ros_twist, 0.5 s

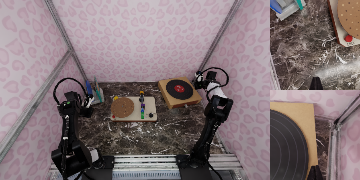R 579 -492 132, 69 1 -72, 14 -98 12, 0. L 273 374 192, 40 -11 -91, -26 -97 0, 0. Camera -115 61 888, 65 0 -76, -1 -100 -1

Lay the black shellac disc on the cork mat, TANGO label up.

right_twist: {linear: {x: 0.003, y: -0.006, z: -0.023}, angular: {x: 0.02, y: 0.02, z: -0.02}}
right_gripper: {position: 0.000}
left_twist: {linear: {x: 0.000, y: 0.000, z: 0.000}, angular: {x: 0.00, y: 0.00, z: 0.00}}
left_gripper: {position: 0.000}
